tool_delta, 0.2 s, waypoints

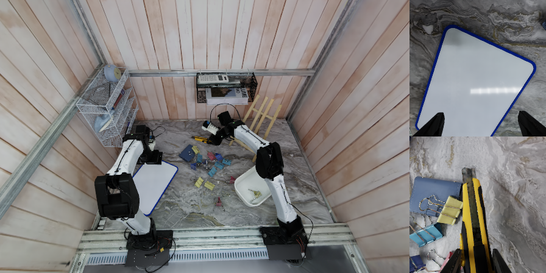R 31 805 624, -61 77 20, 42 10 90, 37. L -275 763 445, -1 99 16, 100 2 -1, 80. Camera 884, 0 78 63, 100 0 0

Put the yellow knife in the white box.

R470481430479480551463 L556564515499506525501
